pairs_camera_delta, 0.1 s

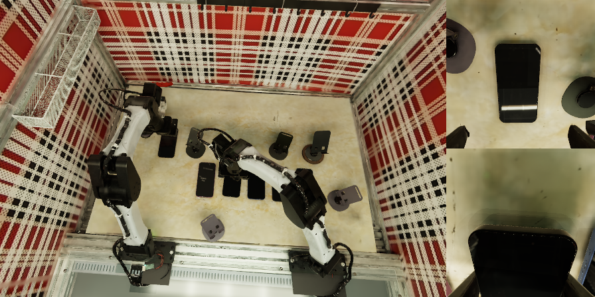R 42 104 936, 0 37 93, 100 7 -3, 72. L -243 -68 915, 1 26 97, 100 6 -2, 94. Camera 915, 1 -42 -91

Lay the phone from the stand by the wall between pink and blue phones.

R: position x=-3 y=+8 z=+7 rotation rx=-1.5 ry=-0.4 rz=-0.8 grip=-26 | L: position x=+0 y=+0 z=+0
